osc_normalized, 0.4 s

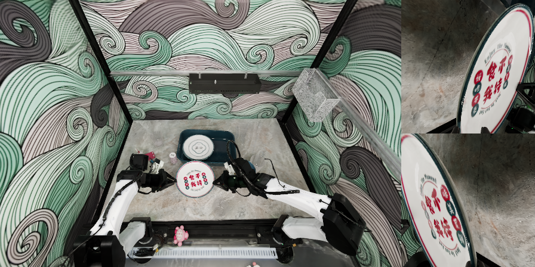R 201 -17 127, 21 74 -64, -18 -61 -77, 4. L 198 184 146, 23 -73 -65, 22 -61 76, 19. Camera -125 53 884, 65 0 -76, 0 -100 0

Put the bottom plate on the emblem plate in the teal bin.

[0.225, -0.002, 0.003, 0.001, -0.002, -0.004, 1.00, 0.045, -0.229, 0.187, 0.201, -0.157, -0.139, 0.32]
